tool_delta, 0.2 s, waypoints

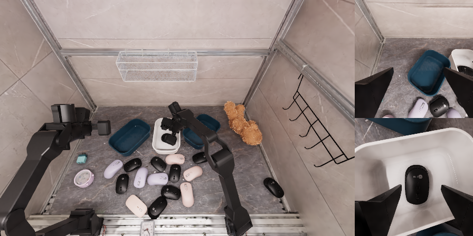R -43 728 496, -39 90 20, 26 -10 96, 68. L -364 520 401, 0 65 76, 100 -1 0, 86. Camera 803, 0 76 65, 100 0 0

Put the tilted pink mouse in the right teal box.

R506501487497504499501 L500500500500500500500
